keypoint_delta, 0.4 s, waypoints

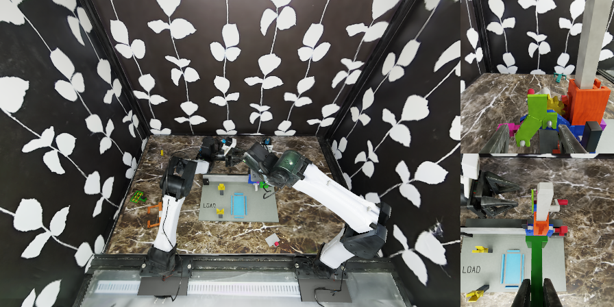R 126 581 397, 2 78 63, 100 -1 -2, 10. L 72 723 578, 100 0 -3, -3 -5 -100, 46. Camera 883, 1 77 63, 100 -1 0

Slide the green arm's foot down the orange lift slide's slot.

R511535523509491510489491510 L500500500500500496500500505
